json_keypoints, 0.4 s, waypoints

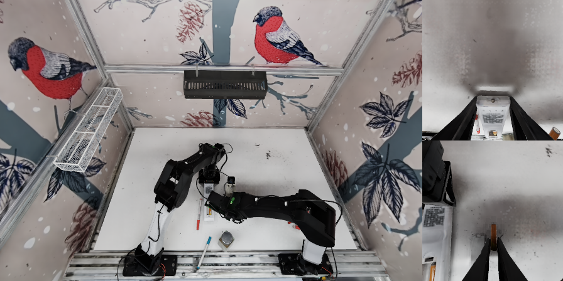R 249 -28 48, 60 -15 -79, -10 -99 11, 9. L 339 77 15, -14 2 -99, 1 -100 -2, 49. Camera -99 85 884, 64 -2 -76, -1 -100 2
{"right": {"points": [177.3, -10.2, 141.8, 250.8, -13.3, 45.9, 248.0, -42.0, 49.1]}, "left": {"points": [355.2, 75.0, 133.6, 339.0, 42.9, 14.1, 338.6, 111.7, 15.4]}}

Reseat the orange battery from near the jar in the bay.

{"right": {"points": [173.2, -56.3, 136.8, 262.4, -59.4, 55.8, 259.5, -81.1, 56.4]}, "left": {"points": [359.3, 68.2, 127.8, 347.9, 54.2, 8.5, 348.0, 80.0, 8.3]}}
